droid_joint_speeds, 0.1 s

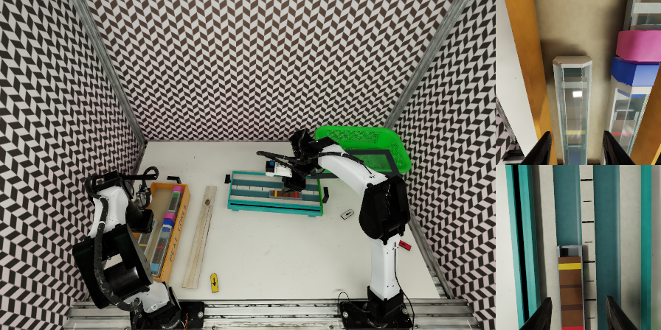R joints 24 120 105 -61 -19 -57, 398 -63 123, 7 38 -92, 99 -12 2, 45. L joints 28 85 62 -64 2 31, 233 421 108, 4 0 -100, -8 -100 0, 44. Camera -129 80 883, 63 -1 -77, -1 -100 1

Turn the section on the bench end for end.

[0.00, 0.01, 0.02, -0.02, 0.00, -0.03, 0.52, 0.00, 0.00, 0.00, 0.00, 0.00, 0.00, 0.52]
